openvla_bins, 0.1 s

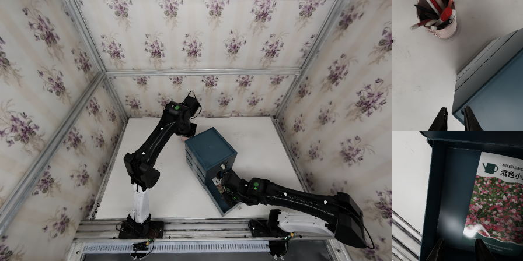R 143 316 779, -29 41 86, 77 -43 46, 31. L -49 21 814, 5 36 93, 97 20 -13, 16. Camera 889, 0 -65 -76

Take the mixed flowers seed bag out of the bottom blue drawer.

131 134 134 123 136 123 93 119 128 137 126 127 130 74
